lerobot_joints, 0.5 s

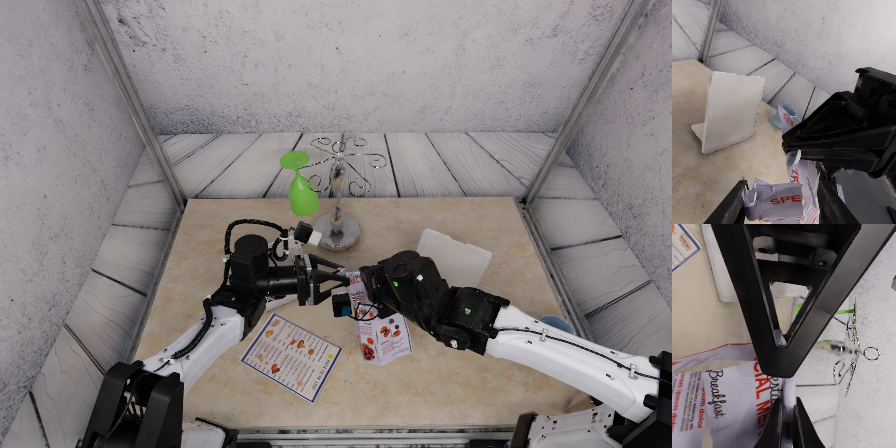R joints 57 79 69 -22 20 -68, 280 9 285, 73 47 -49, 50 12 86, 8. L joints -17 77 43 23 64 -22, 280 59 273, 14 -99 -9, -84 -17 52, 47. Camera -131 73 903, 66 -1 -75, -1 -100 0
{"right_j1.pos": 56.5, "right_j2.pos": 78.5, "right_j3.pos": 68.6, "right_j4.pos": -22.2, "right_j5.pos": 19.6, "right_j6.pos": -68.0, "right_grip.pos": 9, "left_j1.pos": -17.2, "left_j2.pos": 77.0, "left_j3.pos": 43.2, "left_j4.pos": 23.2, "left_j5.pos": 64.5, "left_j6.pos": -21.9, "left_grip.pos": 52}

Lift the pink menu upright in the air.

{"right_j1.pos": 56.5, "right_j2.pos": 78.8, "right_j3.pos": 68.9, "right_j4.pos": -22.3, "right_j5.pos": 20.3, "right_j6.pos": -67.8, "right_grip.pos": 0, "left_j1.pos": -9.1, "left_j2.pos": 74.1, "left_j3.pos": 43.1, "left_j4.pos": 15.1, "left_j5.pos": 71.3, "left_j6.pos": -16.1, "left_grip.pos": 52}
